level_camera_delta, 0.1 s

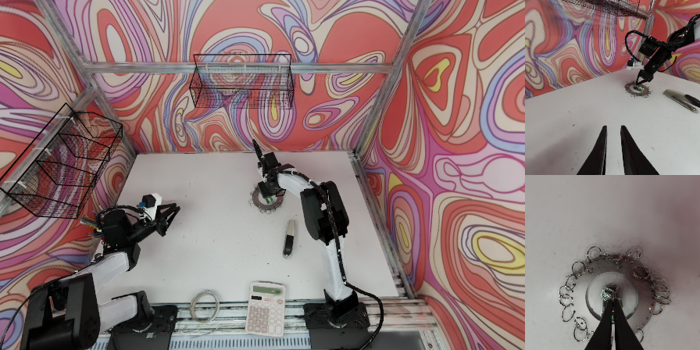R 25 832 589, -17 92 35, 91 0 42, 2. L -308 709 430, 63 17 76, 77 -3 -63, 17. Camera 873, 0 77 63, 100 0 0

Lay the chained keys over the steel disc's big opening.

R493500514503500501498 L500500500500500500499
